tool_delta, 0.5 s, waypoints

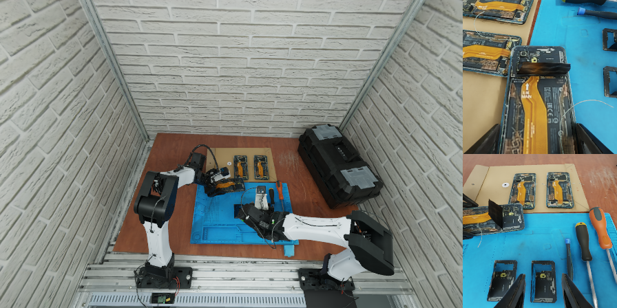R 128 788 380, 1 60 80, 100 -2 0, 40. L -33 850 507, 69 71 16, 19 4 -98, 77. Camera 894, 1 77 64, 100 -2 0

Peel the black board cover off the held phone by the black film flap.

R513429528500498500501 L487516520480508510459
